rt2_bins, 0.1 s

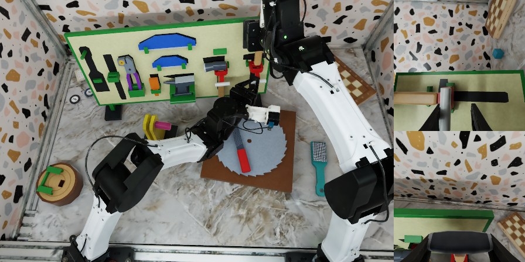R 538 -137 324, 86 9 -51, 9 -100 -1, 68. L 468 -133 174, 83 -55 -5, -6 0 -100, 34. Camera -13 -21 860, 44 7 -90, 3 -100 -6

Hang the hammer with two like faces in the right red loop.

0 126 127 126 128 127 128 182 128 128 128 128 128 128 164
